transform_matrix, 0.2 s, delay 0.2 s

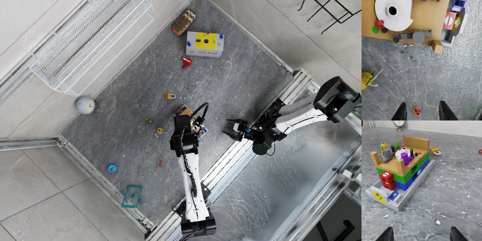R 145 -90 72, 87 37 -32, 39 -92 0, 60. L 259 101 142, 0 0 -100, -99 -10 0, 35. Camera 289 91 928, 5 -5 -100, -73 -68 0
right matrix: 0.295 0.387 0.873 0.145 0.126 -0.922 0.366 -0.090 0.947 0.002 -0.321 0.072; gripper: 0.060
left matrix: 0.100 -0.995 0.002 0.259 -0.995 -0.100 -0.004 0.101 0.004 -0.002 -1.000 0.142; gripper: 0.035

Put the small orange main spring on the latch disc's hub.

right matrix: 0.295 0.387 0.874 0.145 0.125 -0.922 0.366 -0.090 0.947 0.001 -0.320 0.072
left matrix: 0.294 -0.955 0.032 0.265 -0.956 -0.294 -0.006 0.215 0.015 -0.029 -0.999 0.106
